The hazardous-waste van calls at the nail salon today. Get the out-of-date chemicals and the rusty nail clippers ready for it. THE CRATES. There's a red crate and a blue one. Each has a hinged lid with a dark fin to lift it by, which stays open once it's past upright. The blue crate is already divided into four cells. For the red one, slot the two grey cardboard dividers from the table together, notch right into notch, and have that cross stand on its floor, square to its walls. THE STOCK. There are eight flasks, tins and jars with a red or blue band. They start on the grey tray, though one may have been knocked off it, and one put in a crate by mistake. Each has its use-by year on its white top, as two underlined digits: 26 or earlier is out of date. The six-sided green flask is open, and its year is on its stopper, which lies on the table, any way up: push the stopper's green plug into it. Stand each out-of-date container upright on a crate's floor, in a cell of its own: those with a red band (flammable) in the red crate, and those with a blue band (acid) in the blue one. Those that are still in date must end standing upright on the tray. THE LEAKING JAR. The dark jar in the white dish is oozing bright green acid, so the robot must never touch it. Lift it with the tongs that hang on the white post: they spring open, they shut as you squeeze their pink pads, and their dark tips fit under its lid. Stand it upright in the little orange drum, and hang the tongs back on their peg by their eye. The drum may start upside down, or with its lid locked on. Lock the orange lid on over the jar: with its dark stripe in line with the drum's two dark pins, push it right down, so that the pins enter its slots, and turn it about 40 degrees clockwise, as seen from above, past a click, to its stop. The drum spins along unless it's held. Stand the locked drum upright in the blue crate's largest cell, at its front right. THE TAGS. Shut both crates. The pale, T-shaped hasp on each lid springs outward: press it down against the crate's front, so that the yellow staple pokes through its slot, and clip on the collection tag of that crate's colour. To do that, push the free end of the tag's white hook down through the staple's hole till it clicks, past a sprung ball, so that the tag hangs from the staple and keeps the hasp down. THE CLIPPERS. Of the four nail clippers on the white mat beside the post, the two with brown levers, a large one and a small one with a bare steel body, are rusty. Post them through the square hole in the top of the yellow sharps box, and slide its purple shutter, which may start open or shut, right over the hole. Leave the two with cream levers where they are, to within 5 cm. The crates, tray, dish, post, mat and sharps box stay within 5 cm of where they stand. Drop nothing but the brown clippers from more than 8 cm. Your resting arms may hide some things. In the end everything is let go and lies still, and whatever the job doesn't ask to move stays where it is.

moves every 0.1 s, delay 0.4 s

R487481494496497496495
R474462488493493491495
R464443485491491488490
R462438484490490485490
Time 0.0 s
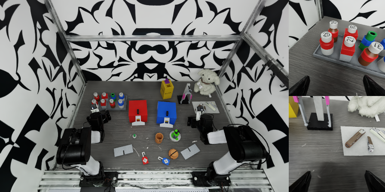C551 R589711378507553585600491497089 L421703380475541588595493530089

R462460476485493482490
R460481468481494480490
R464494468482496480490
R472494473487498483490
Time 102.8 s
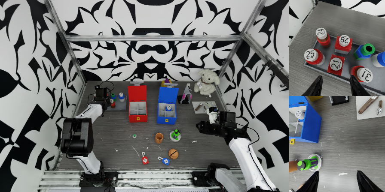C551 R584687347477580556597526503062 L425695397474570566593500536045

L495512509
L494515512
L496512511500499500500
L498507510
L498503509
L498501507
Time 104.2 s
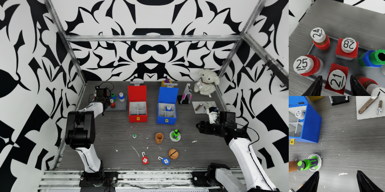C551 R584687347477580556597526503062 L422703403473571565593501537045

L500499501501500500495
L500499501501500500495
L500500500500500500490
L500500500500500500490
L500501499500500500490
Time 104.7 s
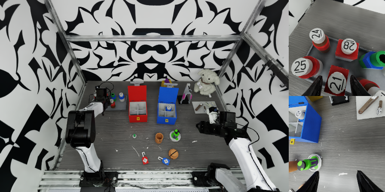C551 R584687347477580556597526503062 L422704404473571565593501537044

L500501499500500500490
L500501499500500500490
L500501499499500500490
L500501499499500500495
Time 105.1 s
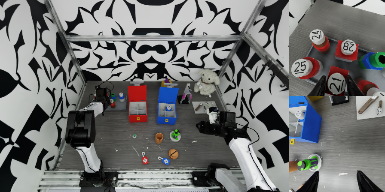C551 R584687347477580556597526503062 L422703404473570566593500537031

L500501499499500500495
L500501499499500500495
L500501499499500500505
hold
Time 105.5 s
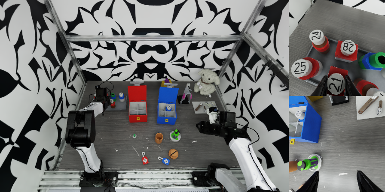C551 R584687347477580556597526503062 L422703404473570566593500537027

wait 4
L499479496
L497457493
L495439486499501499500
L493421481
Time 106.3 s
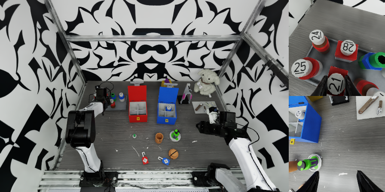C551 R584687347477580556597526503062 L422703404473570566593500537027

L506428478503501499500
L522446477
L531467477
L540480479498501499500
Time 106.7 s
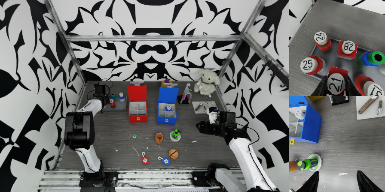C551 R584687347477580556597526503062 L421696402474573563593501537027

L541480482
L539474484503497500500
L538470485506496500500
L537469486507496500500
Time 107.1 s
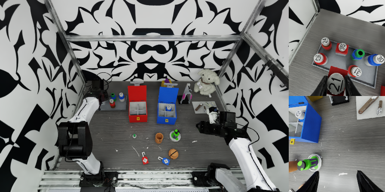C551 R584687347477580556597526503062 L426681396476574563594501534027

L535469486507495500500
L535471486507495500500
L535472486507495500500
L535474485507495500500
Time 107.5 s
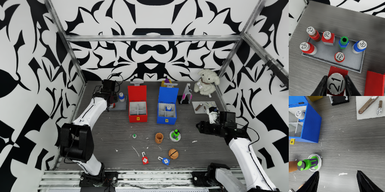C551 R584687347477580556597526503062 L441680391479577561595502531027

L535482489507495500500
L535490493507494500500
L532497497506494500500
L521500499505494501500
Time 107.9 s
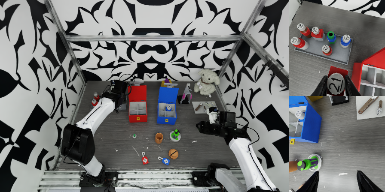C551 R584687347477580556597526503062 L456676387480576562596502529027

L515502502505495501500
L511500503506495501500
L512501505506496501500
L514500506506496500500
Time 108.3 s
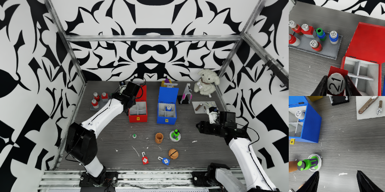C551 R584687347477580556597526503062 L469675384480574564596501528027

L512498507507497500500
L510495507507497499500
L509493507508497499500
L509494506507497499500
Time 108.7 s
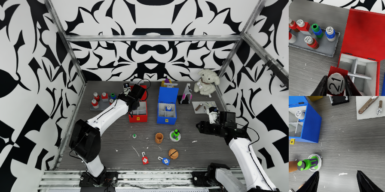C551 R584687347477580556597526503062 L473679384478575563596503529027

L509495506507497500500
L509495506506497500500
L506493506506497500500
L504490506507497499500
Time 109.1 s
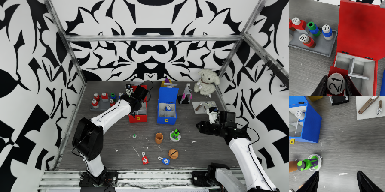C551 R584687347477580556597526503062 L476681384478574563596503529027

L502489505507497499500
L502489505507497499500
L501489504506497500500
L501490504506497500500
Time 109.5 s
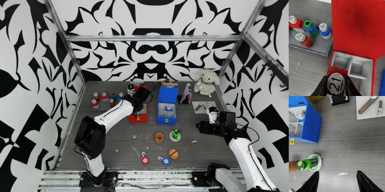C551 R584687347477580556597526503062 L478683385478574563596503529027

L501491503505498500500
L501492503504499500500
L500494502
L500495501
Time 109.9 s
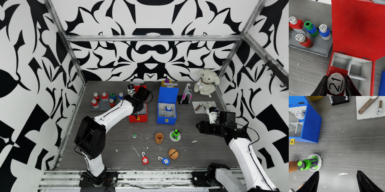C551 R584687347477580556597526503062 L478682385478573564595502530027

L500496500
L500497499
L500498499
hold
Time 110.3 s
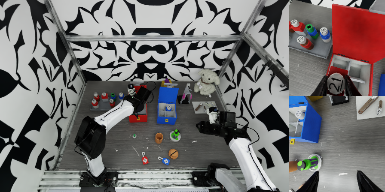C551 R584687347477580556597526503062 L478681386476571567595502532027

hold
hold
hold
hold
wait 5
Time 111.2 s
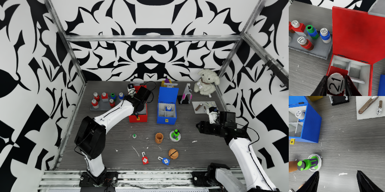C551 R584687347477580556597526503062 L478681386476570567595501532027

hold
L501506504
L502510509499499499500
L502514514
L503519518
L503524521497499499500
L502527521496499500500
